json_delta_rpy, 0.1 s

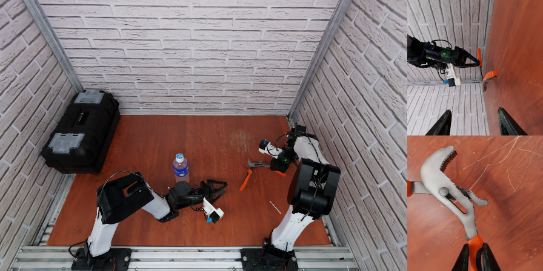R 350 -376 82, 16 21 -96, 77 -63 -1, 17. L 233 -142 109, 32 -94 -7, -5 5 -100, 56. Camera -131 -51 893, 63 -1 -78, 0 -100 2

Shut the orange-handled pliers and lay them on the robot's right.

{"right": {"rotation": {"roll": -0.1, "pitch": -0.1, "yaw": 0.2}, "grip": 0.02}, "left": {"rotation": {"roll": 0.2, "pitch": 0.1, "yaw": 0.1}}}
